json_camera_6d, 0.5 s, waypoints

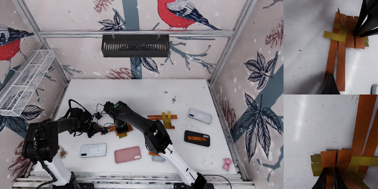R -122 228 960, -2 65 76, -36 -72 60, 16. L -250 219 975, 70 25 67, 47 55 -70, 0. Camera 912, -1 -62 -78
{"right": {"position": [-0.122, 0.228, 0.960], "rotation": [-0.932, 0.264, -0.248, -0.362, -0.716, 0.598], "gripper": 0.016}, "left": {"position": [-0.250, 0.219, 0.975], "rotation": [0.536, -0.800, -0.270, 0.465, 0.547, -0.696], "gripper": 0.000}}

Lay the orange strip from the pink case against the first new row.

{"right": {"position": [-0.123, 0.221, 0.956], "rotation": [-0.933, 0.251, -0.258, -0.358, -0.725, 0.588], "gripper": 0.011}, "left": {"position": [-0.254, 0.229, 0.978], "rotation": [0.548, -0.803, -0.233, 0.478, 0.530, -0.700], "gripper": 0.000}}
